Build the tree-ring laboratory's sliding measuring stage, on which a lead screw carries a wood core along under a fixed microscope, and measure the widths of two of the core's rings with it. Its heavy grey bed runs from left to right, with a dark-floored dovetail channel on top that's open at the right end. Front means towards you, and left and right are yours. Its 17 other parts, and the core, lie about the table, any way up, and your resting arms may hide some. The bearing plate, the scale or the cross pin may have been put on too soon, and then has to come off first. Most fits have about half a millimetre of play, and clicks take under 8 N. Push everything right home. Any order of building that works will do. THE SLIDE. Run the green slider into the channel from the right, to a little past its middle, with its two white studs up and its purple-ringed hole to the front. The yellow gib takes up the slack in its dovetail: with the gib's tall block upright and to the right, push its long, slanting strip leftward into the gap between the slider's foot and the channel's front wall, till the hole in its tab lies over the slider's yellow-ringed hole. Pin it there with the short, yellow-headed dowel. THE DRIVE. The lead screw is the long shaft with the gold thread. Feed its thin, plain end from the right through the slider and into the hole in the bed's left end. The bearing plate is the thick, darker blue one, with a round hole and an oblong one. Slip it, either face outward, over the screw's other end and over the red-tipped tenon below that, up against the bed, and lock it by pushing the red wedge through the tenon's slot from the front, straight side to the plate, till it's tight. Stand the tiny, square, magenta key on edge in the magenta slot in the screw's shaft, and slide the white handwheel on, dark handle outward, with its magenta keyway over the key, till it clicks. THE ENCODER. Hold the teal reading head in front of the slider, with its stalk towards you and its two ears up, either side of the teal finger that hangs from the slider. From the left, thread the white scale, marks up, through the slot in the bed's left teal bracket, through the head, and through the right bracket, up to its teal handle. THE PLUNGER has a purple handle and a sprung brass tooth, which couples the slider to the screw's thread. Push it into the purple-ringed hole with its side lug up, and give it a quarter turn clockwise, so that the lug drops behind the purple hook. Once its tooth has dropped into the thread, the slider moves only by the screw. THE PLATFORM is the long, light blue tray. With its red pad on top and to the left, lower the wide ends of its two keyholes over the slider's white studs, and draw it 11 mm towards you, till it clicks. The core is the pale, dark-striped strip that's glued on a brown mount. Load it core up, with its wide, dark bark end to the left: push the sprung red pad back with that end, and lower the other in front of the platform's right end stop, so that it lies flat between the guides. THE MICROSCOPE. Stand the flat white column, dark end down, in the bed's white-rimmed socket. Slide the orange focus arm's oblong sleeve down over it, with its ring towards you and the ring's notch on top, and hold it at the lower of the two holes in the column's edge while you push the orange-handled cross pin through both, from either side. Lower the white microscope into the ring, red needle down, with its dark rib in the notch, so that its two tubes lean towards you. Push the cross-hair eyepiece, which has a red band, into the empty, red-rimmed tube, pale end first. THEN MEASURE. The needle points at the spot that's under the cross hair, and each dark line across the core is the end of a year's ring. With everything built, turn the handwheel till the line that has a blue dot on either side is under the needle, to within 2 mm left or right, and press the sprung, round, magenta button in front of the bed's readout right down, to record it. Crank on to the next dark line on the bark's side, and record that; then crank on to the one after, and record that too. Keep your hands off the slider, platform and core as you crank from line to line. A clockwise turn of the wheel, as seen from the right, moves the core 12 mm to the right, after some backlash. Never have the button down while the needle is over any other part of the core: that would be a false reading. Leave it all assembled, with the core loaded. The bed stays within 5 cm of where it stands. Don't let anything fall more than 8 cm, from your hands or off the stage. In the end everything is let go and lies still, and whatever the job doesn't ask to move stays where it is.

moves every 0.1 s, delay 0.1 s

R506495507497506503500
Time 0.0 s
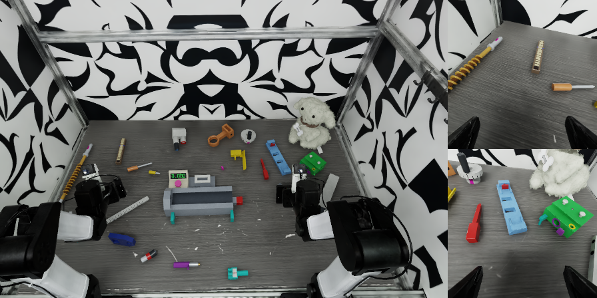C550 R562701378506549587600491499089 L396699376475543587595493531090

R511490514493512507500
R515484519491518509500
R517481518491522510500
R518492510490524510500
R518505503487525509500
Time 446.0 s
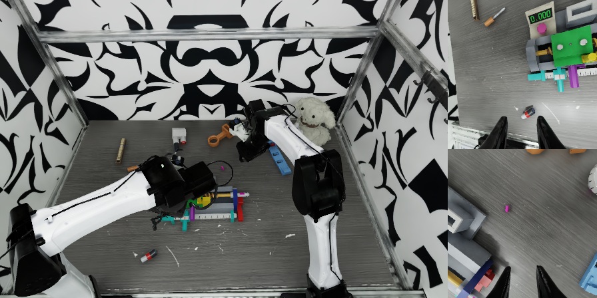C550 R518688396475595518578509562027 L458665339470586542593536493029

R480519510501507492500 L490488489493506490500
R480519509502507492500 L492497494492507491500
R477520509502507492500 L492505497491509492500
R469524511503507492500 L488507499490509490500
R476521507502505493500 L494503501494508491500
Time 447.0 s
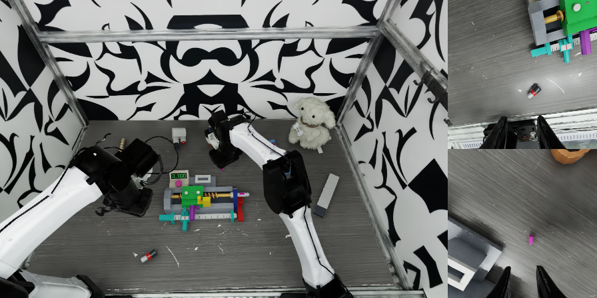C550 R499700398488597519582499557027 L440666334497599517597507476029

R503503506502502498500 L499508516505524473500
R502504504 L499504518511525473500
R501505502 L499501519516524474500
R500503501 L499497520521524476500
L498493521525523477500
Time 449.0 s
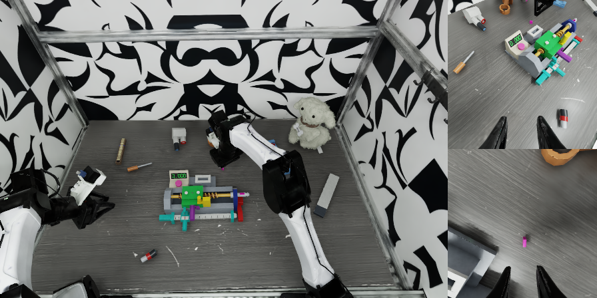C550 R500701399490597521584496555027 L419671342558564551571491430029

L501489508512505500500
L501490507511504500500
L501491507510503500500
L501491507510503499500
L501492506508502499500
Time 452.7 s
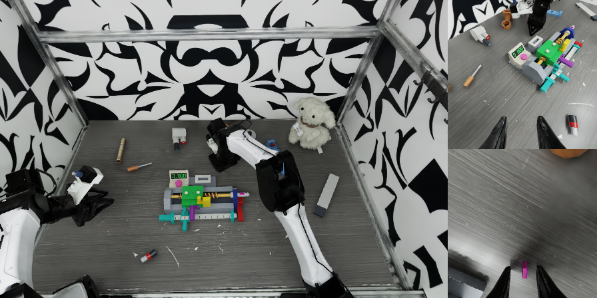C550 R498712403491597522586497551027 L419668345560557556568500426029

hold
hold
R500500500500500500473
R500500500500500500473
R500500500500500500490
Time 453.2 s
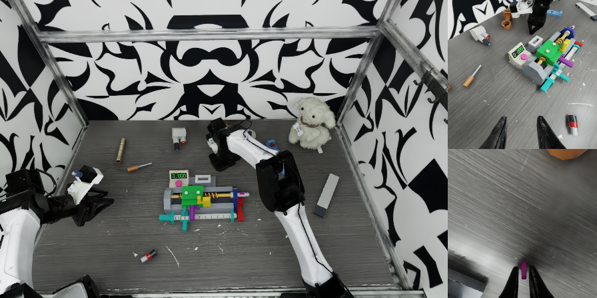C550 R499712403491597522586497551007 L419668345560557556568500426029

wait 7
R503486499
R505473498499499500497
R512460488499493499497
R518448479499486499497
R523441466499479499497
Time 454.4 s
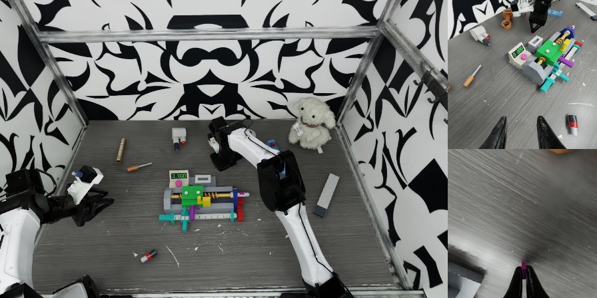C550 R501710402492598520585496552004 L419668345560557556568500426029

R525434458500473500497
R521439459501470502497
R518450462501468502497
R513463467500467502497
R511472470499467502497
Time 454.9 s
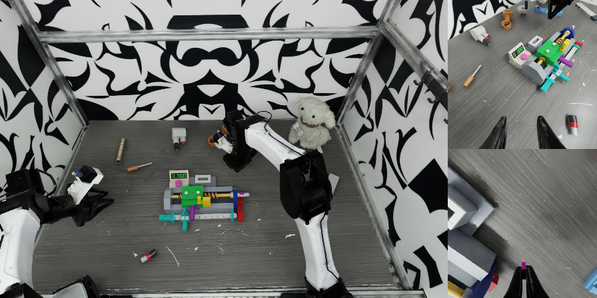C550 R512694388490598515568496573004 L419668345560557556568500426029

R509475472499467503497
R509474472499467503497
R507472472500467505497
R506471471501466505497
R500479465501466506497
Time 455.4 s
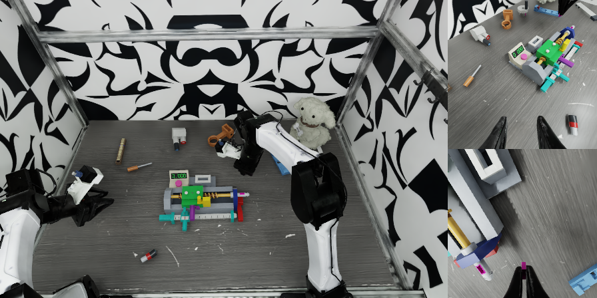C550 R518690381485599508539499592004 L419668345560557556568500426029

R495486462501468506497
R492490468501474506497
R490492476502479507497
R488493482503483507497
R487493482503485507497
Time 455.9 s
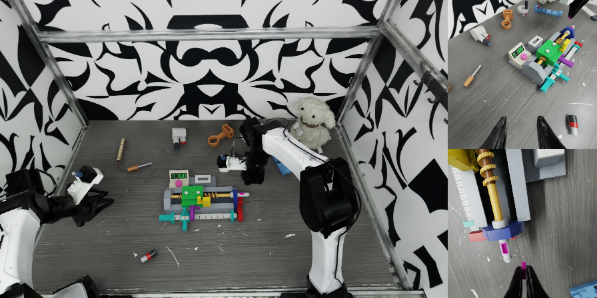C550 R520691371482598500512502599004 L419668345560557556568500426029

R487491484504486507497
R488488487504488506497
R489488490504491506497
R490490492503493506497
R490492492503494505497
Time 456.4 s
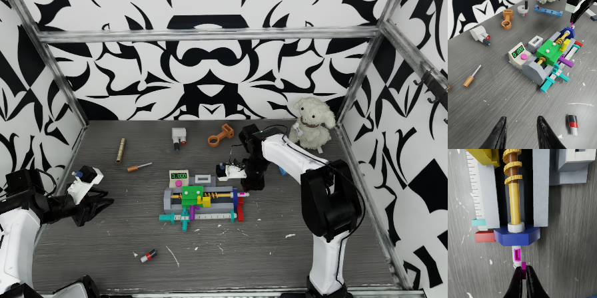C550 R519694367480598499502501600004 L419668345560557556568500426029

R491493493502494505497
R491490494502495505497
R491489493502495505497
R492488492501495504497
R492487491501496504497
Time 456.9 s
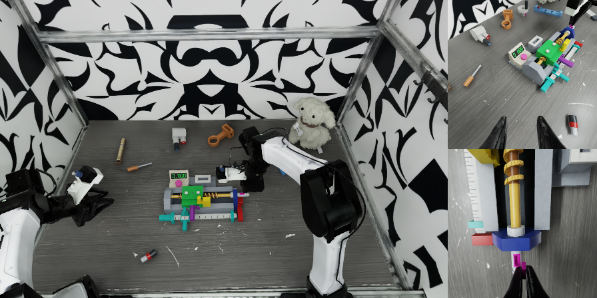C550 R519696367479598500500500600004 L419668345560557556568500426029

R493487491500496504497
R493487491500496504497
R493488492500496504497
R496491494500497502497
R499496496
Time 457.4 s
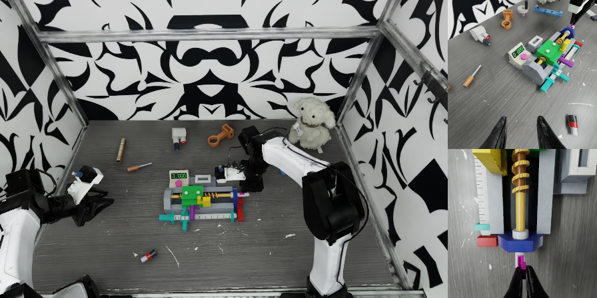C550 R517693366476597501497499600004 L419668345560557556568500426029

R501500498
hold
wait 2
R500502501501501497497
R500503501502501493497
R500504501502501490497
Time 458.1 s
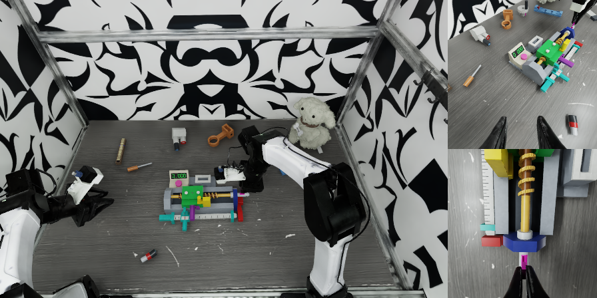C550 R516693364476597500495499600004 L419668345560557556568500426029

R502504502503502488497
R503504505503503488497
R504504507504504487497
R504505508504504487497
R504507508503504486497
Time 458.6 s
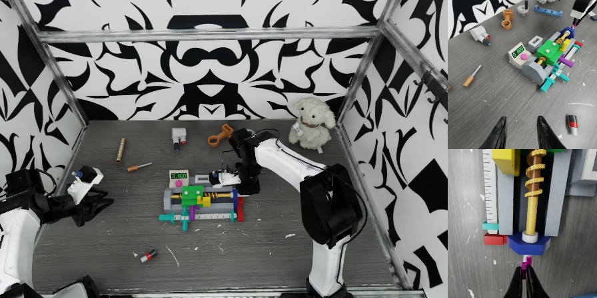C550 R515692363487599503493496600004 L419668345560557556568500426029

R504508507502504489497
R504508507501504492497
R505507507501503495497
R504506507501503496497
R503506506500503497497
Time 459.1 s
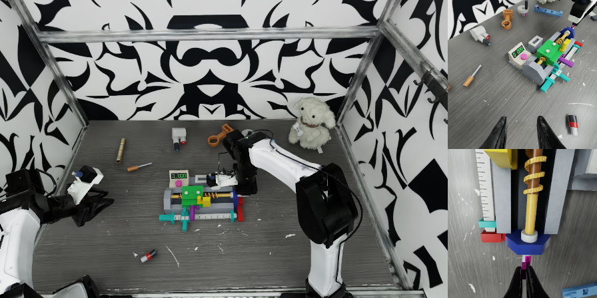C550 R516693363494600505494494600004 L419668345560557556568500426029

R502506506500503497497
R501505506500502498497
R501503505
R501500503
R500499502
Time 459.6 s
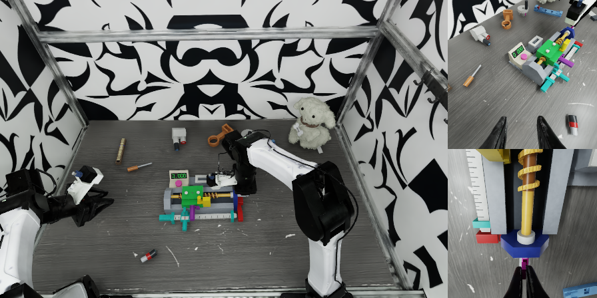C550 R516695364497600505495495600004 L419668345560557556568500426029

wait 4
R500501500
R500502500501500500497
R500503500
R500503500502501499497
R501504499
R501505499
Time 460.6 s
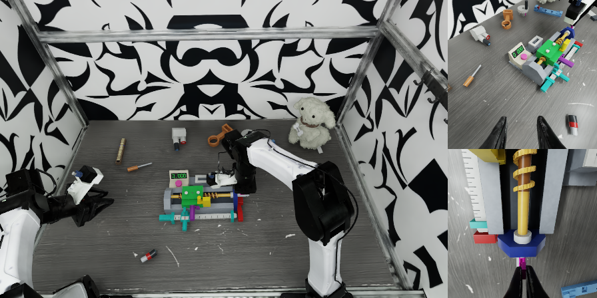C550 R516694365497600507496493600004 L419668345560557556568500426029

R501505497
R501504497
R501504496
R501504496
R500504496
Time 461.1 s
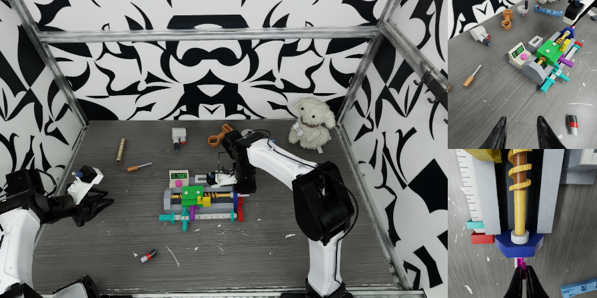C550 R516695366498600508497492600004 L419668345560557556568500426029

R500502497
R500502497
R500502497
R500502498
R500502498
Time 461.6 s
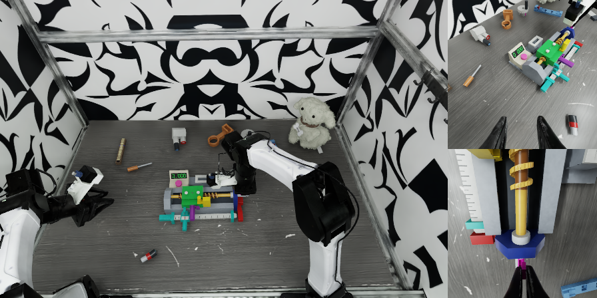C550 R517695365498600509497491600004 L419668345560557556568500426029

R500502498
R500502498
R500502498
R500501498
R500502498
R500502498
R500502497500500500497
R500502497
R499502497
R499502496500500500497
R499502496501499500497
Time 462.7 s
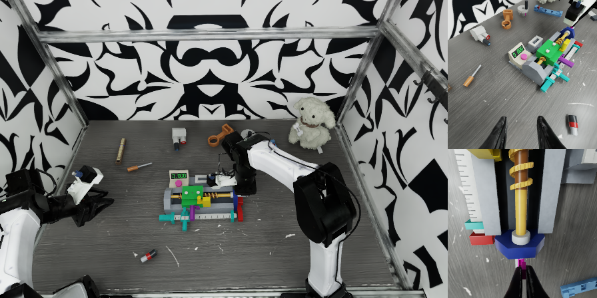C550 R517695365498599510497490599004 L419668345560557556568500426029

R498502495
R498502495
R499502495
R499502495
R498502495
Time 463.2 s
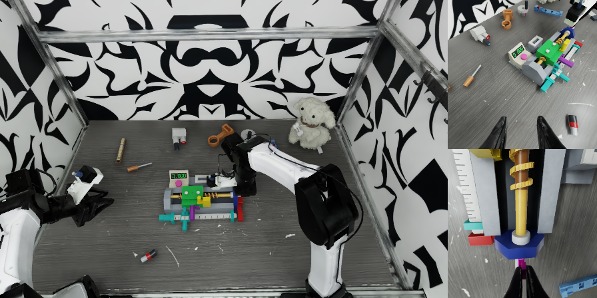C550 R517695365498599512496488599004 L419668345560557556568500426029

R498502495
R499502495
R499502496
R499502496
R498502495
R499502496
R499502496
R499502496
R499502496
R499502495
R499502495497500500497
R499502495496500500497
R499502494496500500497
R500502497497500500497
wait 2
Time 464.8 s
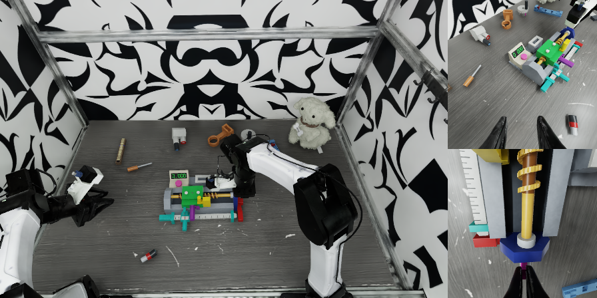C550 R516696364498599510496490599004 L419668345560557556568500426029

hold
R501499499500500500497
R501499499
R502499499502500500497
R502498499503500500497
R503498499505500500497
R503498498506501500497
R504497498506501500497
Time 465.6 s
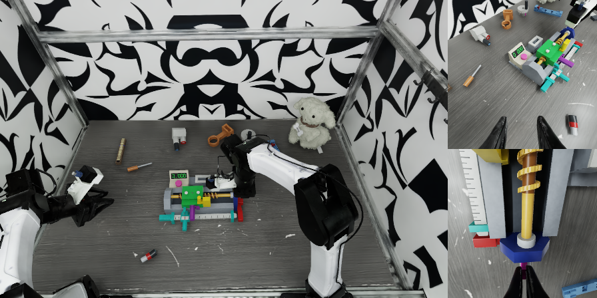C550 R516696364497599511496489599004 L419668345560557556568500426029

R504497499506501499497
R505496499506500498497
R505495499507500498497
R506495499507501498497
R506495499507501498497
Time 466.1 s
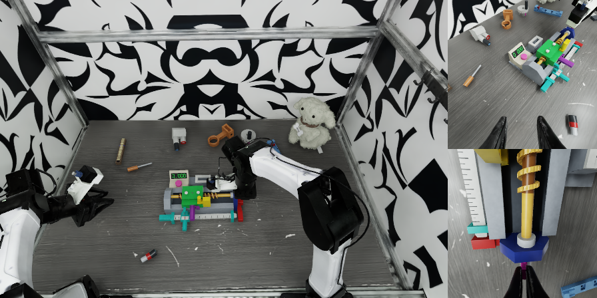C550 R516696364495599515497484599004 L419668345560557556568500426029

R506494499507501498497
R507494499507501497497
R507493499508501497497
R508493499508501497497
R508493500507501497497
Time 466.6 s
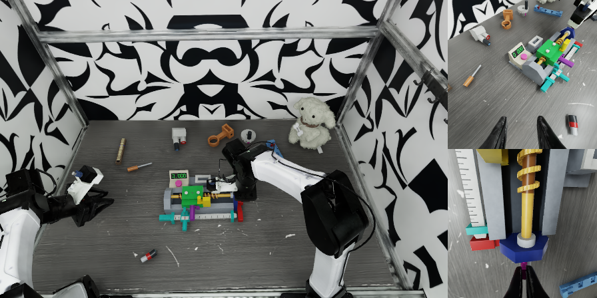C550 R516696363495598519497481598004 L419668345560557556568500426029

R508493500505501497497
R508493500504501497497
R508493500504501497497
R508493500504501497497
R507493500504501497497
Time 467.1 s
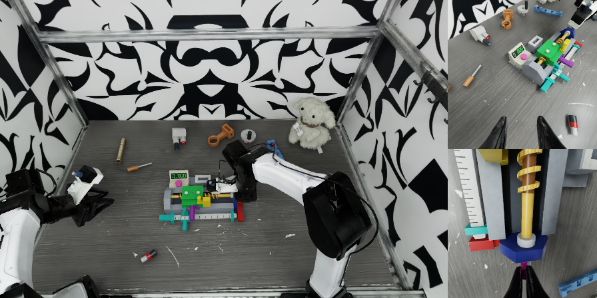C550 R516696363495597522497478597004 L419668345560557556568500426029

R507493500503501497497
R506493500502501498497
R497492508505501502497
R492491513506500504497
R491492513506500504497
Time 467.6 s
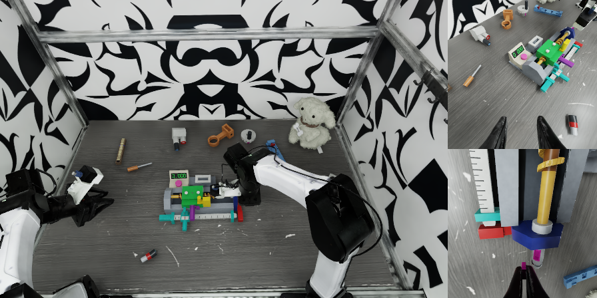C550 R520696360501598520496480598004 L419668345560557556568500426029

R492495511505500504497
R493495510504500503497
R494496507503500502497
R497497504
R498497503
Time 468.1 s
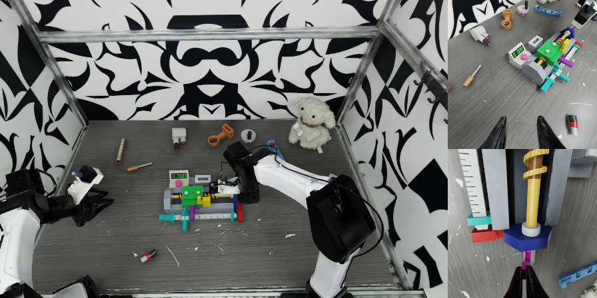C550 R519695362499597523497477597004 L419668345560557556568500426029

R499499501
hold
hold
hold
R499500498506499504497
R497499497513497508497
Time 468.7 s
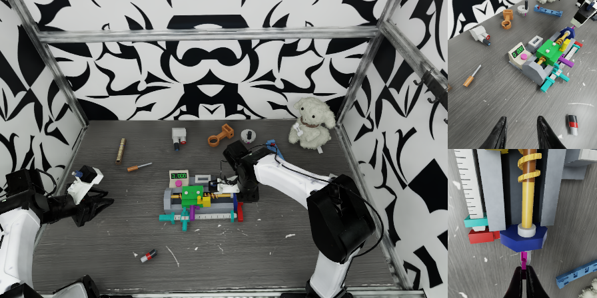C550 R518694363498597525497475597004 L419668345560557556568500426029

R497499495519496510497
R495498498522494512497
R492498504524494512497
R491498507525494513497
R491497508523494511497
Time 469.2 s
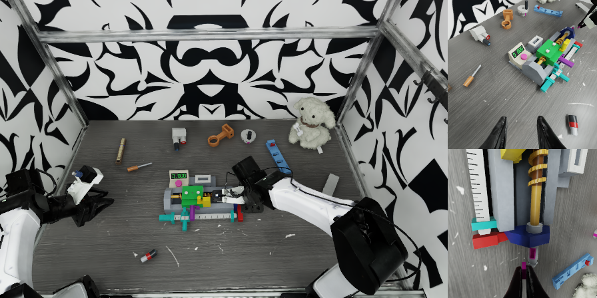C550 R518695359484588544498455589004 L419668345560557556568500426029

R491495509520495509497
R493494513515497506497
R496497513510498504497
R499501511506499502497
R501505507503499501497
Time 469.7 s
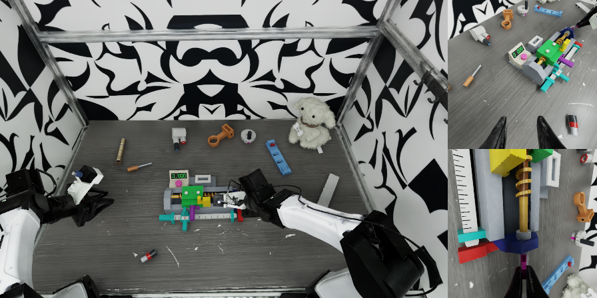C550 R516693361474577558499440580004 L419668345560557556568500426029

R502509504
R503512503
R504514503
R504515503
R504516502
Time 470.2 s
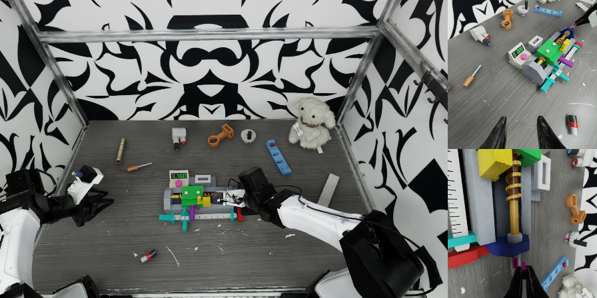C550 R515692363473575561500437578004 L419668345560557556568500426029

R504515500
R503514500
R503513499
R504513499
R503512499
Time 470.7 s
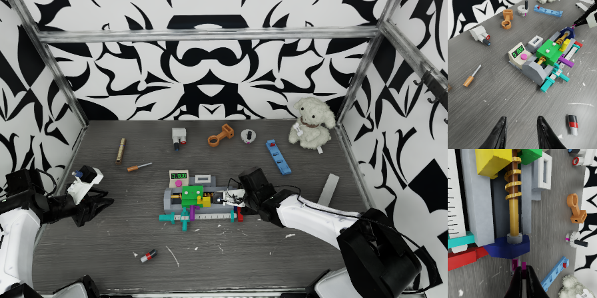C550 R515693363473575561500437578004 L419668345560557556568500426029

R502507500
R499502500
hold
hold
hold
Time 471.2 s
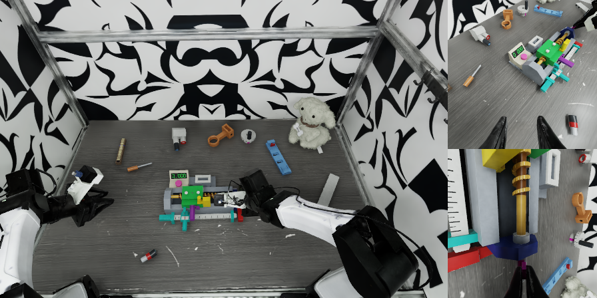C550 R516696363474576560499438578004 L419668345560557556568500426029

hold
R499499497500499499497
R498498494
R499499495
R500499496
R501499498
R502499499
R501498499
R501498500
R501498499
R501498500
R501498499
R501498499
R501498500
R501498500
R501498500
R501498500
hold
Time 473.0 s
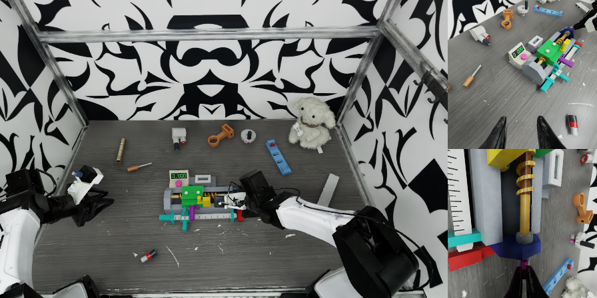C550 R516696362474576560498438578004 L419668345560557556568500426029

hold
hold
hold
hold
hold
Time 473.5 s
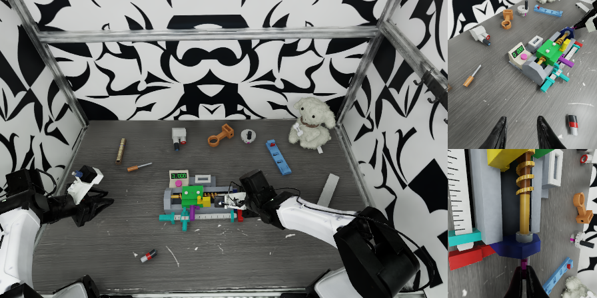C550 R517696362474576559498438578004 L419668345560557556568500426029

R500500500
R500501501
hold
R500502501
hold
R500502501
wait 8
R500502499
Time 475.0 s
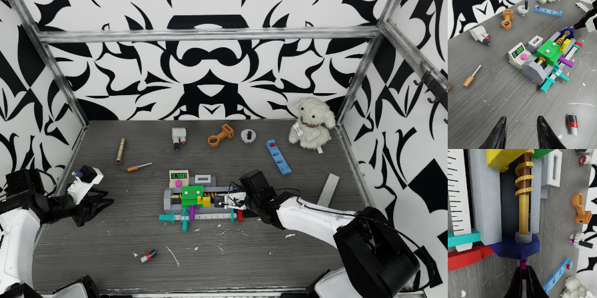C550 R516696362474576560498437578004 L419668345560557556568500426029

R500502500
R500502500
R501502500
R500502501
R500502501
R500502501
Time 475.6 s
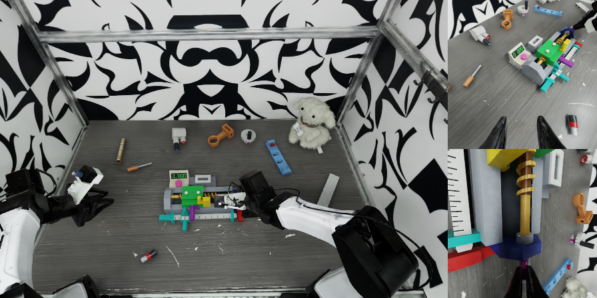C550 R516697363474576560498438578004 L419668345560557556568500426029

R500502501
R500503501
R500503500
R500502500
hold
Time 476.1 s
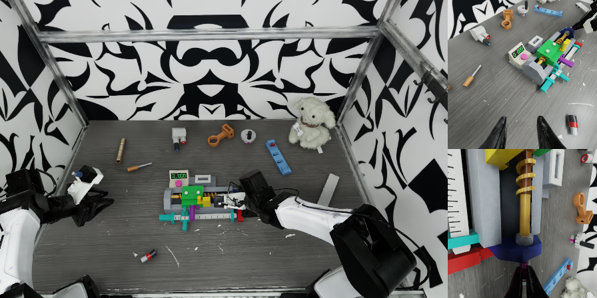C550 R516697363474576560498437578004 L419668345560557556568500426029

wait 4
R500501500
hold
R500501501497500500497
R500500501495500500497
R500500501492500500497
R500500501490500499497
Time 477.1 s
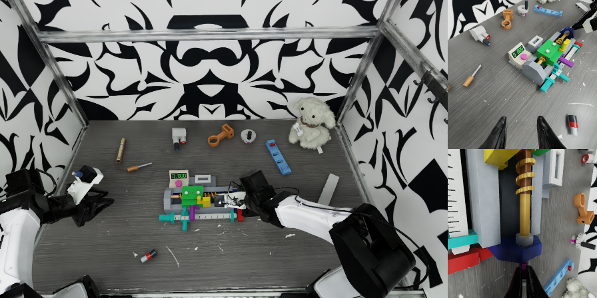C550 R516697363473577559498439579004 L419668345560557556568500426029

R500501500489500499497
R500501500489500499497
R500501500489500499497
R500501500489501499497
R500501500489501499497
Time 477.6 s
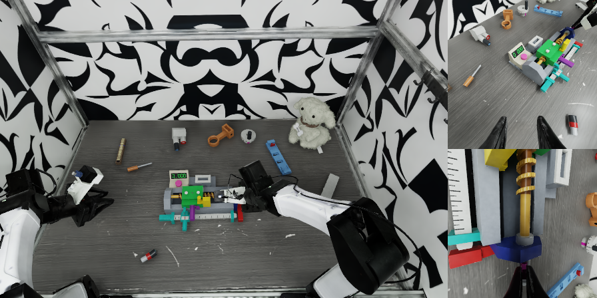C550 R516697364474583550497448585004 L419668345560557556568500426029

R500501500489501500497
R500501499488501500497
R500501500488501500497
R500501499488501499497
R501501499489501499497
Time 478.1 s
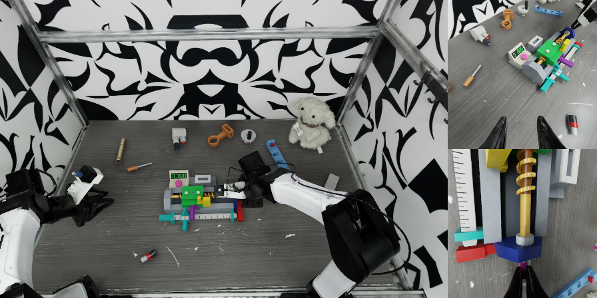C550 R516697364474589537496461592004 L419668345560557556568500426029

R501501499489501499497
R501501499489501500497
R501501499488501500497
R501501499488500499497
R501501499488500499497
